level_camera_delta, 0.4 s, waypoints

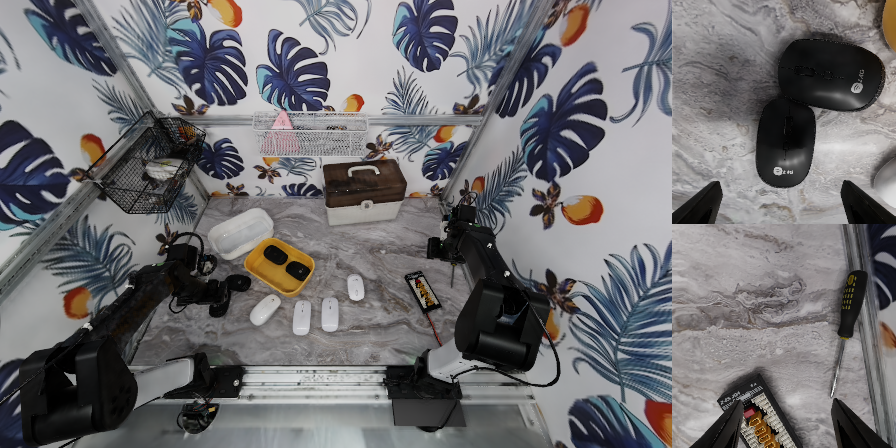R 352 671 407, 13 93 34, 98 -5 -21, 63. L -402 720 277, -1 99 16, 100 0 6, 88. Camera 796, 0 78 63, 100 0 0

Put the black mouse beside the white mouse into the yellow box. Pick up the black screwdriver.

R594536519506521505499 L500500500500500500501
